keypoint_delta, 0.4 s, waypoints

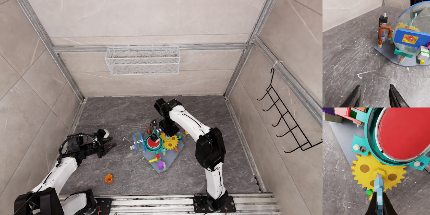R 35 764 431, 0 100 0, -62 0 78, 8. L -275 760 383, 72 43 55, 61 0 -79, 39. Camera 896, -1 77 64, 100 1 0

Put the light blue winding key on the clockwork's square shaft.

R502506501493499507503499494 L500500500503500496497500503
